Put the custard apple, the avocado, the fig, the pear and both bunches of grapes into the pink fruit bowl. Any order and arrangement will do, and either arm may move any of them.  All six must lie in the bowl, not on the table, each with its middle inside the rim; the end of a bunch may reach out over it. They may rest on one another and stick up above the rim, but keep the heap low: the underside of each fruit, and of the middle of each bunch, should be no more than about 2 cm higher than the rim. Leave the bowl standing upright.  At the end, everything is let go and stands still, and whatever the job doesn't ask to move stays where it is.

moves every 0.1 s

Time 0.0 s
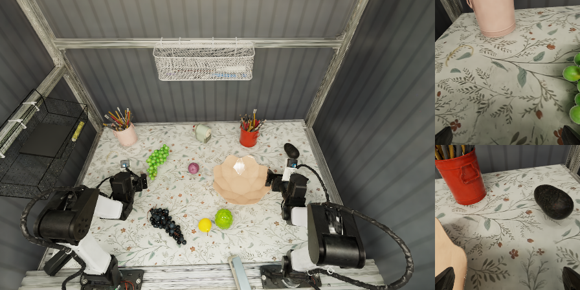C551 R566702376498537593599513497097 L402713378474544586597512523097

R492495494497501500500
R484490487495503501500
R468483475490506501500
R460481466485509502500
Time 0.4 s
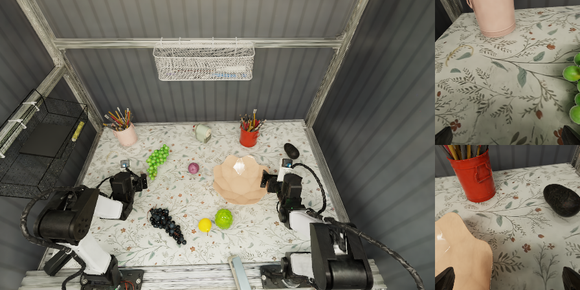C551 R558697371497540592599513498097 L402713378474544586597512523097

R453488455478514503500
R454495449472519503500
R456507441468522501500
R462514437467525499500
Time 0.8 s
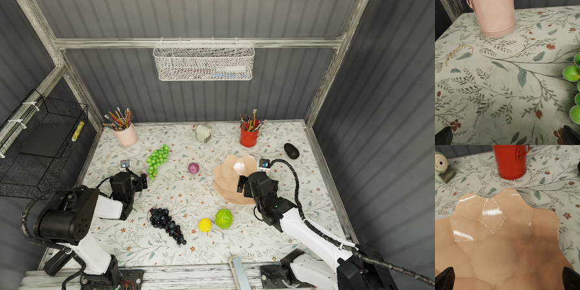C551 R533691358496559581598517492097 L402713378474544586597512523097

R467517435468527497500
R468514435470528496500
R472509439475527496500
R476505444478525496500
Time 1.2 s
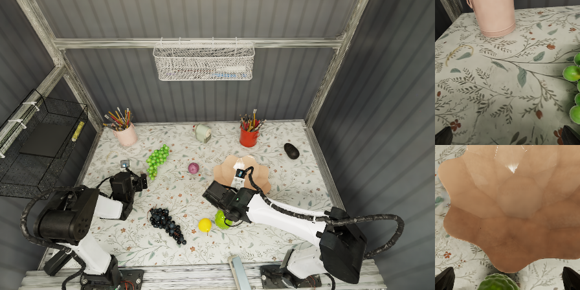C551 R513695340508580559596510473097 L402713378474544586597512523097

R483502451481523496500
R485501456482520496500
R489501463485515496500
R493501467487512496500
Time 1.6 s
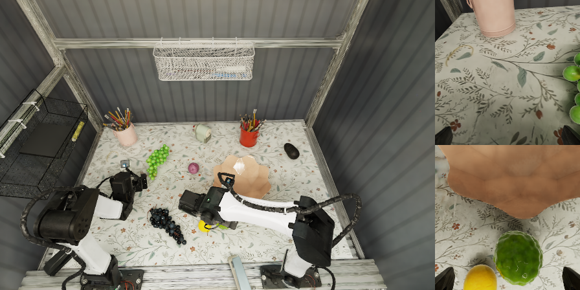C551 R504695330515588546591506459097 L402713378474544586597512523097

R502500477491508495500
R508499485494506495500
R511498491497504495500
R510498493498502495500
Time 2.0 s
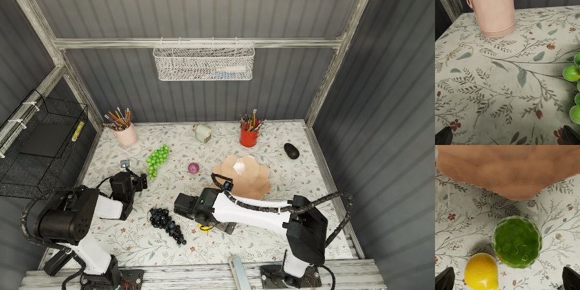C551 R502696326517590540588504453097 L402713378474544586597512523097

R509498495498501495500
R509498495498501495500
R507498496498501495500
R505498497499500497500
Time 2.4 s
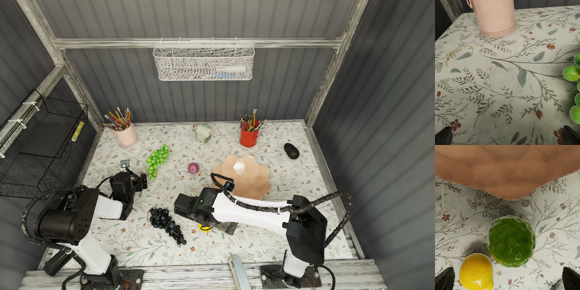C551 R504696325520590539588502452097 L402713378474544586597512523097

R503499498
R503500499
hold
hold
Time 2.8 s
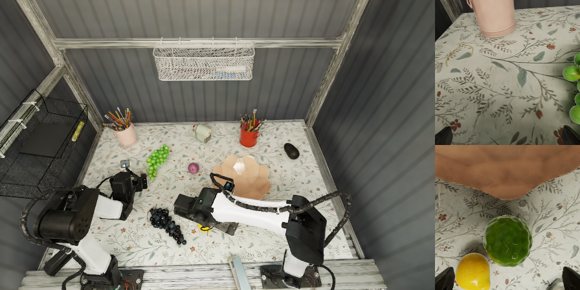C551 R504695324521590538588500452097 L402713378474544586597512523097

hold
R501511501500504500500
R501522502500508500500
R503538504500511500500
R505549507500513499500
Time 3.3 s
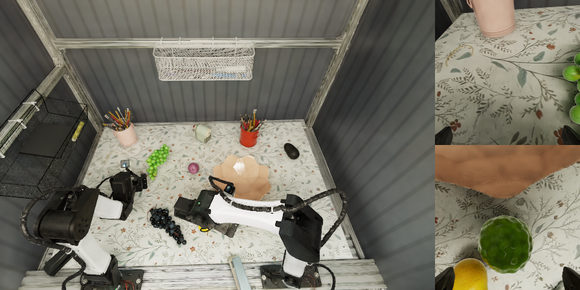C551 R505701324525590537585498447097 L402713378474544586597512523097

R504549509500510501500
R503543512501507503500
R501533511502504504495
R499527510502502504495
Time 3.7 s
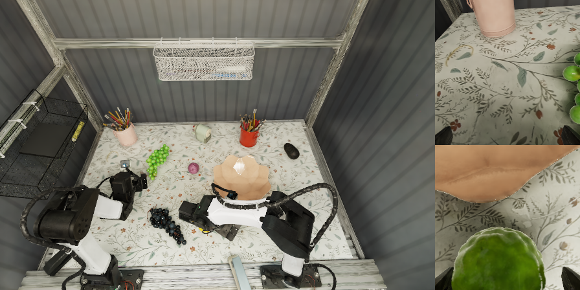C551 R507714326527590535581498442094 L402713378474544586597512523097

R498518508501501503494
R499512506501501501494
R500507505500500501494
R502506503500500500494
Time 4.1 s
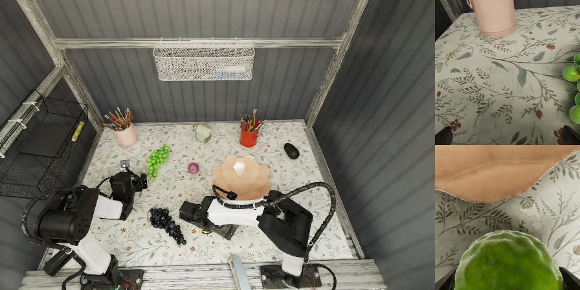C551 R506716327525590536581500441087 L402713378474544586597512523097

R503505503500500499494
R504505502499500499494
R504504502499500499494
R503503501499500499494
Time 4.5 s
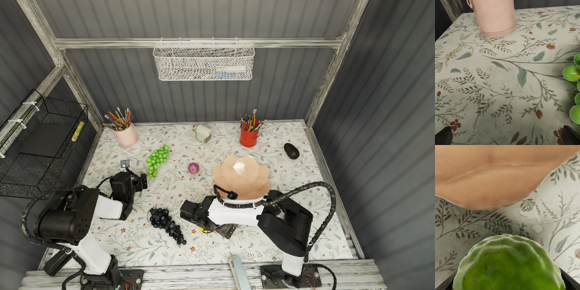C551 R506717328525590536581501441079 L402713378474544586597512523097

R499491498500500499494
R496479495500500499494
R493460491500500500494
R489444488500500501494
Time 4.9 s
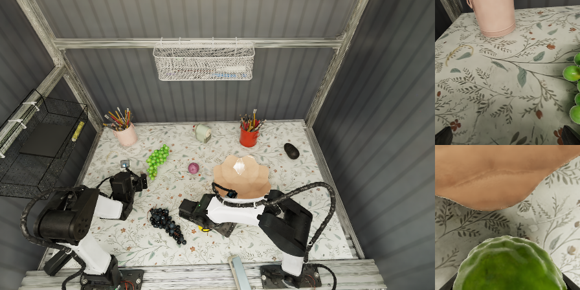C551 R506712327527590535581498441073 L402713378474544586597512523097

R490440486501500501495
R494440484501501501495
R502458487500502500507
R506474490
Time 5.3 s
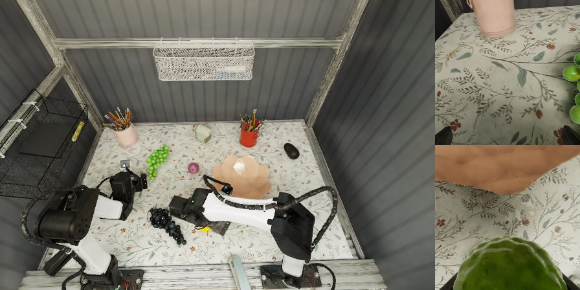C551 R502699325526590536582499442072 L402713378474544586597512523097

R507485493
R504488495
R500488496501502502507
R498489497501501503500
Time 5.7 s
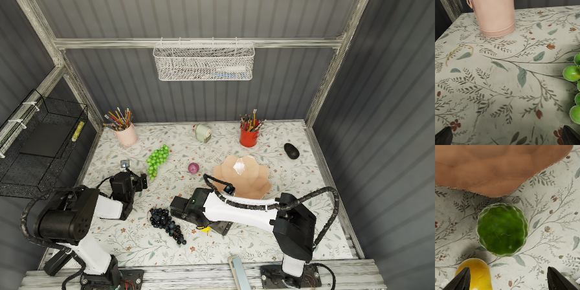C551 R504697323528589535581498441068 L402713378474544586597512523097

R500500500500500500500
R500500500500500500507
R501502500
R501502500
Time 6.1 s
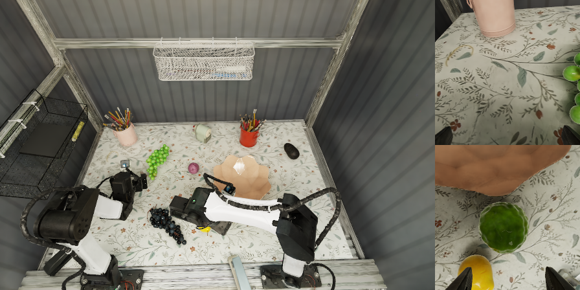C551 R504696323527590535581499441065 L402713378474544586597512523097

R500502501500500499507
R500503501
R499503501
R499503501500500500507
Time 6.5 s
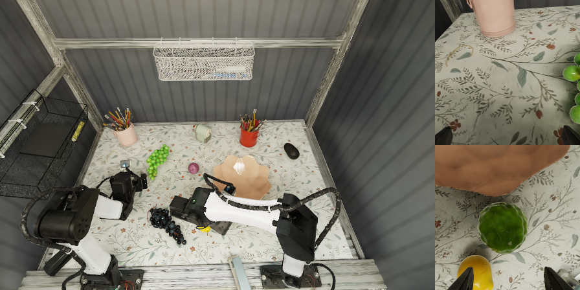C551 R504696323527590535581498441063 L402713378474544586597512523097

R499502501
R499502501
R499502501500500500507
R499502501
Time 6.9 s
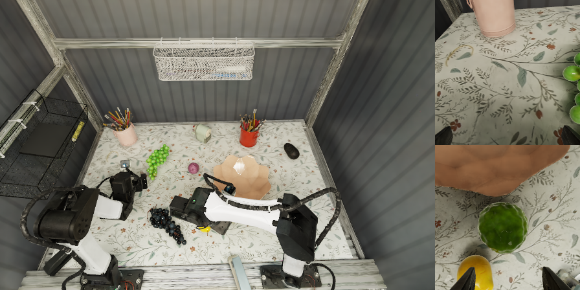C551 R504696323527590535581499441059 L402713378474544586597512523097

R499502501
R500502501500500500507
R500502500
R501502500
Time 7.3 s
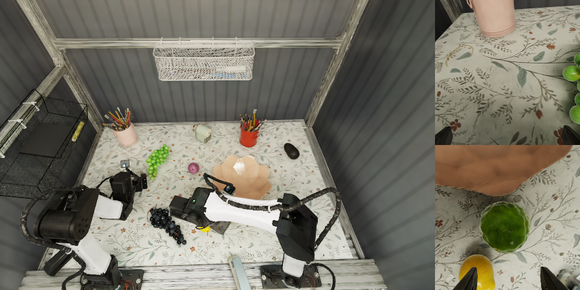C551 R503696323527590535581499441056 L402713378474544586597512523097

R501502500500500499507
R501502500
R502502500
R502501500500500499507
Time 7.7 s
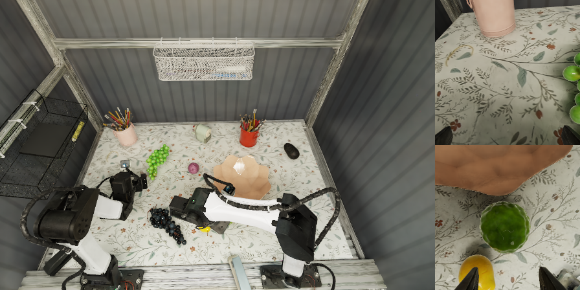C551 R503696323527590535581499441053 L402713378474544586597512523097

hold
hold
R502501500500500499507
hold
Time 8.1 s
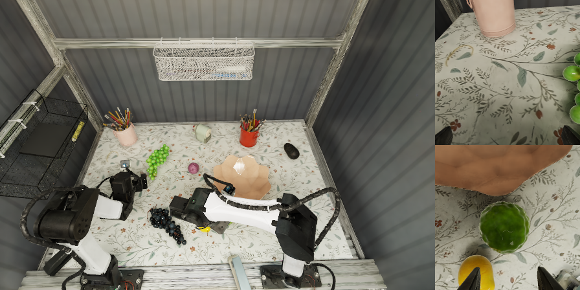C551 R503696323527590535581499441049 L402713378474544586597512523097

hold
R500500500500500499507
hold
hold
